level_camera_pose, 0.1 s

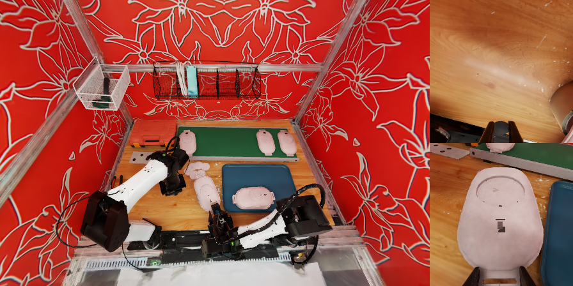R 16 797 249, -32 43 84, 93 -5 38, 37. L -163 759 321, -1 100 -4, 92 3 38, 16. Camera 856, 2 78 63, 100 -2 0
R504699312468543584593495538037 L459690330499600496592503538016

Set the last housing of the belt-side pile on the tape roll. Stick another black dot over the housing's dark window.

R503700311467546582593500538024 L460686328500600499593500537011
